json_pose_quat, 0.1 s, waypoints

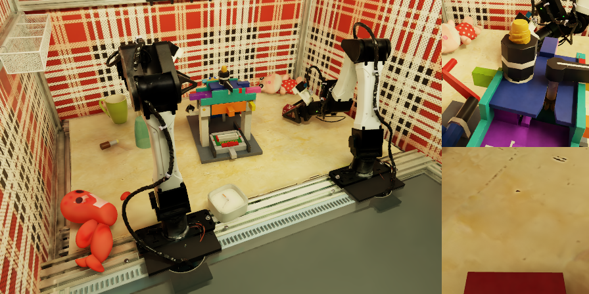R 412 -312 28, 77 51 -39, 56 -83 1, 78. L 344 140 263, 12 -97 -22, -99 -12 -1, 50. Camera -517 394 640, 75 -32 -58, -39 -92 0
{"right": {"position": [0.412, -0.312, 0.028], "rotation": [0.157, -0.796, -0.245, -0.531], "gripper": 0.078}, "left": {"position": [0.344, 0.140, 0.263], "rotation": [0.411, 0.583, -0.519, 0.471], "gripper": 0.050}}

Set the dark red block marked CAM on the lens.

{"right": {"position": [0.413, -0.313, 0.028], "rotation": [0.157, -0.799, -0.239, -0.529]}, "left": {"rotation": [0.413, 0.580, -0.520, 0.472]}}
